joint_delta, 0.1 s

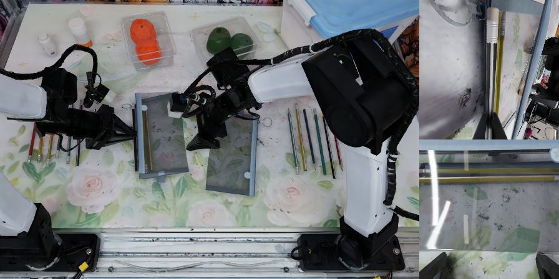R joints 36 119 66 -13 -39 -54, 287 28 14, -9 69 -72, 99 14 0, 90. L joints -1 101 37 -13 52 -16, 270 167 23, 13 -79 -60, 8 -60 80, 6. Camera -119 -8 704, 48 -2 -88, 0 -100 2

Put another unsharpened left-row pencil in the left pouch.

R500500500500500500499 L477513479587514455494
